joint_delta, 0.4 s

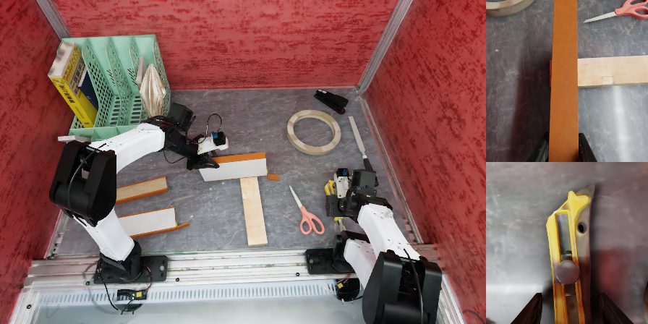R joints -14 50 14 -31 -7 -12, 177 -334 18, 41 0 -91, -1 -100 0, 49. L joints -23 99 66 -35 39 58, 302 60 113, 1 -68 -73, -100 -2 1, 22. Camera -164 -1 848, 53 -3 -85, -4 -100 1

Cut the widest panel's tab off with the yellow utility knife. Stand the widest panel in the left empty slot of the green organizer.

R565501630360511652490 L500500500500500500478
